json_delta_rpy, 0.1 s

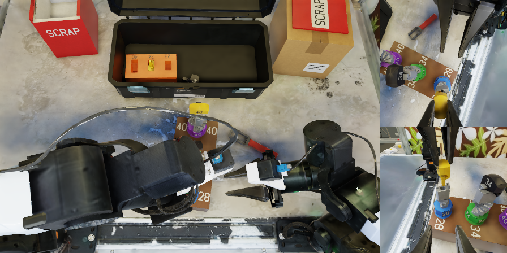R 96 -86 156, -7 95 -31, 100 8 0, 26. L 88 3 213, 16 -46 -87, -95 -32 -1, 15. Camera 4 9 721, 35 -2 -94, -1 -100 2

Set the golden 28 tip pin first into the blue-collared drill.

{"right": {"grip": 0.29}, "left": {"position": {"x": -0.3, "y": -0.5, "z": -1.6}, "grip": 0.00}}
